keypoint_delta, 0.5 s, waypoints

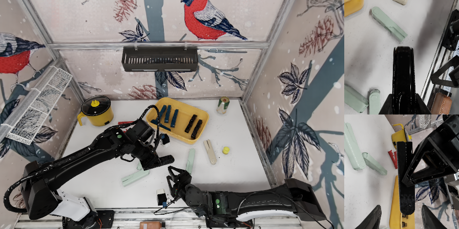R -8 699 266, -63 20 75, 12 -93 35, 52. L -62 693 317, 53 85 0, 42 -25 -87, 26. Camera 869, 0 76 65, 100 0 0

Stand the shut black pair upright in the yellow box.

R502461516520525503544522527 L523500560486510545497497508
